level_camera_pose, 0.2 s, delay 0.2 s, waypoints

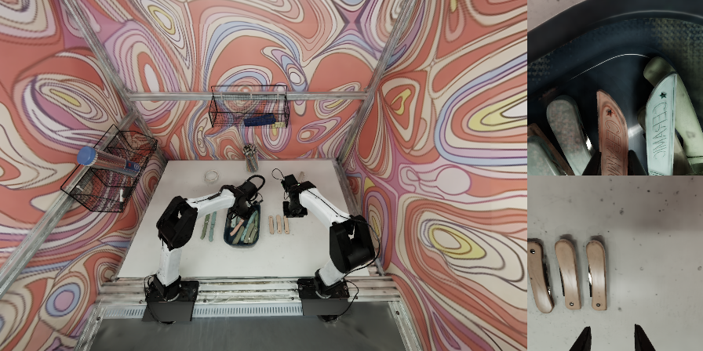R 129 788 409, 0 99 13, 100 0 1, 31. L -100 861 444, 7 99 15, 86 1 -50, 18. Camera 896, -1 77 64, 100 1 0
R532697352500599513600500501031 L475715361507599515586501450018

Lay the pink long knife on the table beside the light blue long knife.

L475695361510598517587500451000
